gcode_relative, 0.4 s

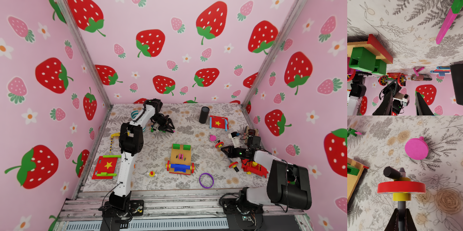R 293 -267 63, 53 57 -63, 30 -82 -49, 10. L 421 52 105, -18 -69 -70, 97 -25 0, 29. Camera -132 66 863, 67 -2 -74, -2 -100 1

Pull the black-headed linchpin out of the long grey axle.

T1 G91 G1 X0.0 Y-0.2 Z1.6 A0.1 B0.2 C0.0 S0.0
T2 G91 G1 X0.0 Y0.0 Z0.0 A0.0 B0.0 C0.0 S28.2
